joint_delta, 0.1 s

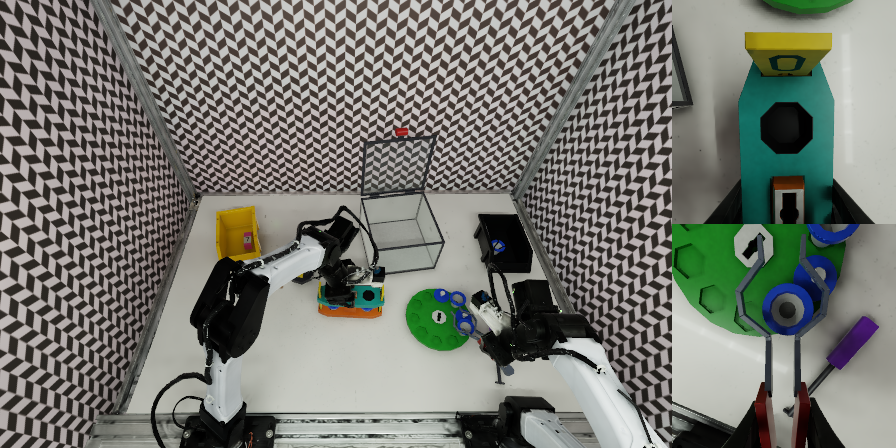R joints -2 51 35 -60 -9 -29, 166 -286 95, 25 13 -96, 47 -88 0, 28. L joints -34 111 82 -50 19 57, 304 32 79, -4 -36 -93, -100 6 2, 56. Camera -117 62 886, 63 1 -77, 0 -100 -1

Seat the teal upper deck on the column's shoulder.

R500500500500500500501 L500500500500500500492
